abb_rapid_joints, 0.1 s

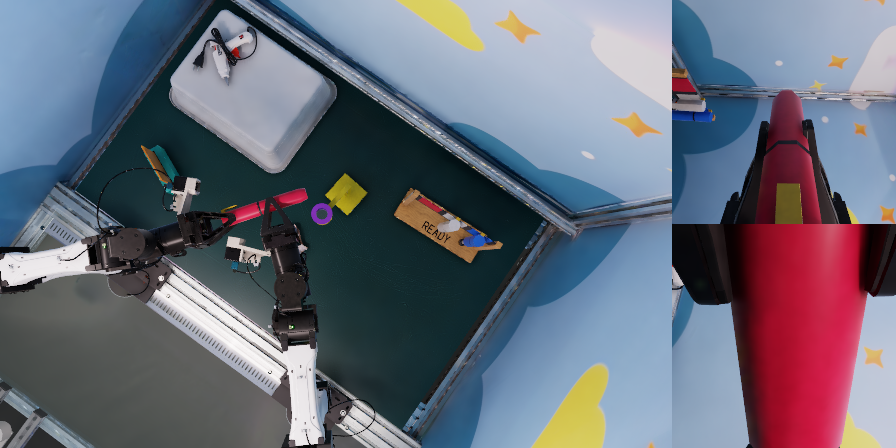R joints 42 81 78 1 -11 -91, 331 25 423, 62 78 -5, 3 4 100, 26. L joints -45 55 60 -4 -8 -93, 260 74 423, 80 -60 1, 2 3 100, 27. Camera 313 -144 1471, 6 4 -100, 58 -81 0
T_ROB_R: MoveAbsJ [41.9,81.3,78.5,0.5,-10.6,-90.9], vmax, fine, tool0;
T_ROB_R: g_MoveTo 25.9;
T_ROB_L: MoveAbsJ [-44.6,54.9,60.0,-4.4,-7.9,-92.5], vmax, fine, tool0;
T_ROB_L: g_MoveTo 26.9;

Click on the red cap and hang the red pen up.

T_ROB_R: MoveAbsJ [41.9,81.4,78.9,0.4,-10.8,-91.0], vmax, fine, tool0;
T_ROB_R: g_MoveTo 0.0;
T_ROB_L: MoveAbsJ [-44.7,54.8,60.1,-4.2,-8.1,-92.7], vmax, fine, tool0;
T_ROB_L: g_MoveTo 0.0;
